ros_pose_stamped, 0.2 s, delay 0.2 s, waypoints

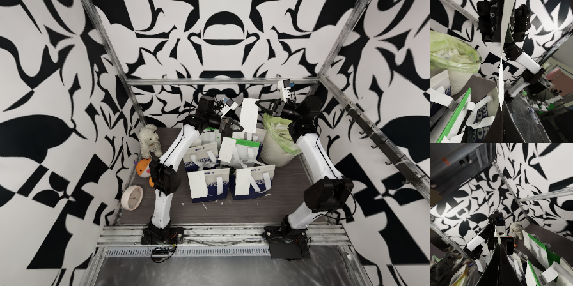R 410 -135 504, 30 95 12, 80 -18 -58, 0. L 355 -66 407, -28 -96 -10, -80 17 58, 0. Camera -118 61 893, 63 -2 -78, -1 -100 1
right_pose: {position: {x: 0.4097, y: -0.1349, z: 0.5041}, orientation: {x: -0.630, y: -0.210, z: -0.440, w: 0.604}}
right_gripper: {position: 0.0002}
left_pose: {position: {x: 0.3547, y: -0.0657, z: 0.4070}, orientation: {x: 0.605, y: -0.428, z: 0.221, w: 0.634}}
left_gripper: {position: 0.0001}

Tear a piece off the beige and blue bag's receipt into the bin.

right_pose: {position: {x: 0.4448, y: -0.1901, z: 0.4971}, orientation: {x: -0.654, y: -0.129, z: -0.459, w: 0.588}}
right_gripper: {position: 0.0000}
left_pose: {position: {x: 0.3540, y: -0.0677, z: 0.4053}, orientation: {x: 0.607, y: -0.428, z: 0.220, w: 0.633}}
left_gripper: {position: 0.0000}
